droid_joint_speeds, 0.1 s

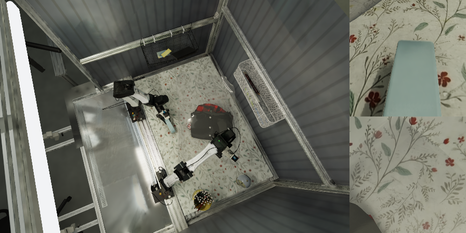R joints 15 118 123 -81 24 81, 439 -255 205, 30 -33 -89, -90 -39 -16, 67. L joints -18 76 11 18 52 39, 183 107 43, 15 -88 -45, -98 -18 2, 33. Camera 103 -252 1375, 11 27 -96, 93 -37 0

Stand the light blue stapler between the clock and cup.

[0.00, 0.00, 0.00, 0.00, 0.00, 0.00, 0.30, 0.00, -0.06, 0.06, -0.03, 0.01, 0.00, 1.00]
